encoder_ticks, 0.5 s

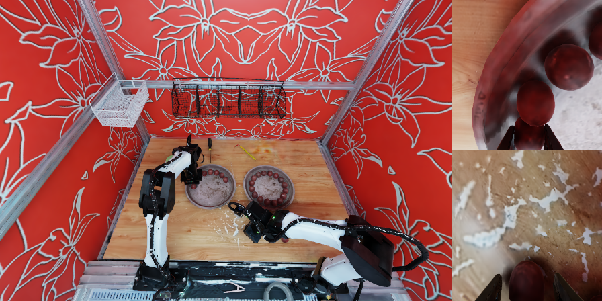R joints 54 88 44 -23 1 1, 188 -47 21, 23 29 -93, 79 -61 1, 47. L joints -9 125 98 -64 -1 -16, 405 228 29, -1 1 -100, 10 -100 -1, 29. Camera -92 60 861, 66 0 -75, 1 -100 1
2665,3054,2546,1789,2062,2060,47,1940,3473,3168,1317,2041,1865,29

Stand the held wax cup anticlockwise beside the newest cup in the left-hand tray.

2664,3054,2544,1787,2058,2060,23,1940,3475,3171,1317,2041,1865,42
